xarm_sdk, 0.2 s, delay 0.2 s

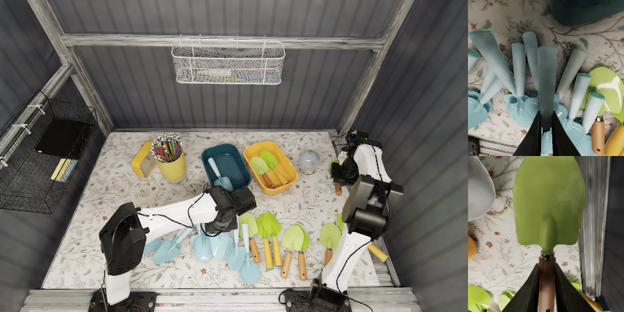R 397 -454 80, 10 -2 -99, -25 -97 -1, 23. L 227 7 76, 21 11 -97, 14 -99 -8, 16. Camera -106 -40 893, 62 -1 -79, -1 -100 0
right.set_servo_cartesian([396.8, -453.5, 80.0, -179.6, -5.8, -14.8])
right.set_gripper_position(208)
left.set_servo_cartesian([227.4, 7.2, 76.5, -175.3, -12.7, 7.0])
left.set_gripper_position(146)

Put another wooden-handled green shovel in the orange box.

right.set_servo_cartesian([394.4, -453.4, 96.7, -179.9, -7.5, -15.1])
right.set_gripper_position(0)
left.set_servo_cartesian([228.2, -3.1, 96.9, -178.8, -14.4, 8.1])
left.set_gripper_position(0)
